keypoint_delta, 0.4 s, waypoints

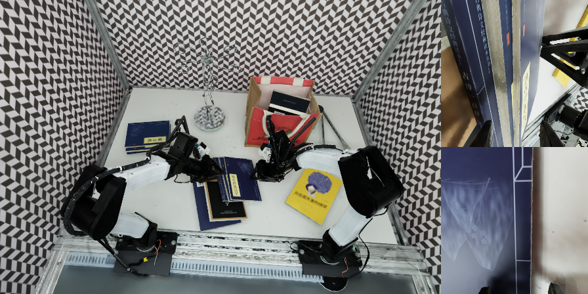R 143 841 416, -50 86 5, 86 50 9, 37. L -9 778 399, 76 64 8, 64 -76 10, 30. Camera 867, 0 83 55, 100 0 0

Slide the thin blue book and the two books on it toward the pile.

R500500500504504501497499500 L501501502505494499500502498
